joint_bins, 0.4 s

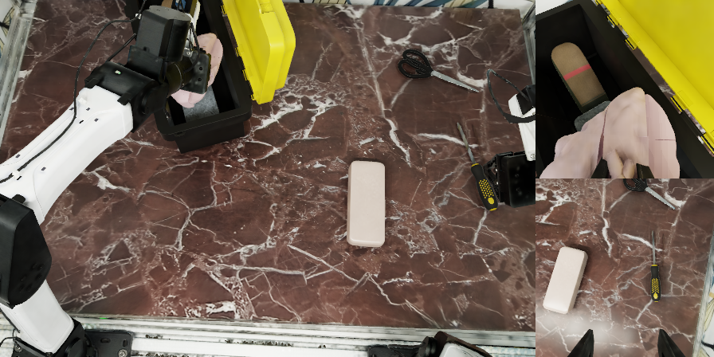R joints -21 73 80 -72 -16 -31, 282 -363 250, 48 11 -87, 23 -97 1, 52. L joints -23 108 87 -24 -8 -8, 494 122 173, 71 -14 -69, -20 -98 -1, 19. Camera 18 -37 891, 34 2 -94, 5 -100 -1

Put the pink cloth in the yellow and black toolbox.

128 128 128 128 128 128 138 126 134 109 148 126 126 35
